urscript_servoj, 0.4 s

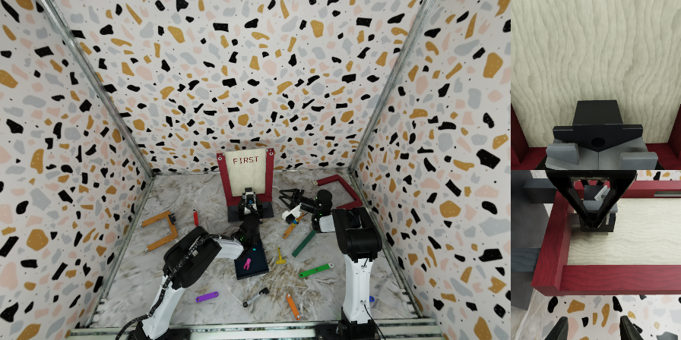R joints 2 128 61 67 -60 -90, 486 -140 131, 46 89 0, 0 0 100, 40. L joints -46 132 70 61 -50 0, 474 5 129, 100 8 -2, 8 -100 -1, 58. Camera -43 -27 865, 68 0 -73, -2 -100 -2
servoj([0.0355, 2.2376, 1.0680, 1.1702, -1.0477, -1.5693]) # right
rq_move(146) # right
servoj([-0.7948, 2.3090, 1.2202, 1.0659, -0.8724, 0.0023]) # left
rq_move(97) # left

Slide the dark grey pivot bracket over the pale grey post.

servoj([-0.7977, 2.3538, 1.2178, 1.0430, -0.8829, -0.0007]) # left
rq_move(129) # left
